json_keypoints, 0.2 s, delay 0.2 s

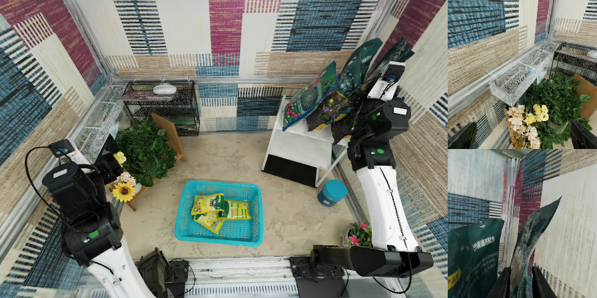R 379 -406 600, 78 -51 36, -58 -81 12, 24. L 210 428 475, 83 52 -21, 53 -85 0, 94. Camera -98 60 895, 63 -1 -78, -3 -100 -1
{"right": {"points": [284.9, -344.8, 556.5, 391.6, -387.7, 597.3, 366.0, -423.5, 602.4]}, "left": {"points": [110.6, 365.7, 499.9, 240.2, 379.5, 474.6, 180.2, 475.9, 474.9]}}

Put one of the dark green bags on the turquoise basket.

{"right": {"points": [259.5, -343.7, 594.2, 361.0, -395.9, 632.6, 349.7, -412.2, 635.0]}, "left": {"points": [110.6, 365.6, 499.8, 240.1, 379.3, 474.4, 180.2, 475.8, 474.8]}}
